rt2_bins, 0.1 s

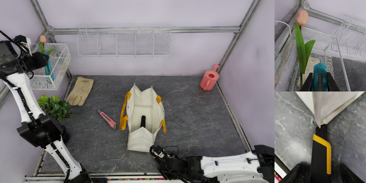R 95 -79 14, 37 35 -86, 70 -72 0, 68. L 495 507 390, 90 -13 -42, 0 -95 30, 24. Camera -115 59 866, 63 -1 -77, -1 -100 0

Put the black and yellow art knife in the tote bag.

0 128 128 128 128 128 128 66 129 128 125 127 130 128 255
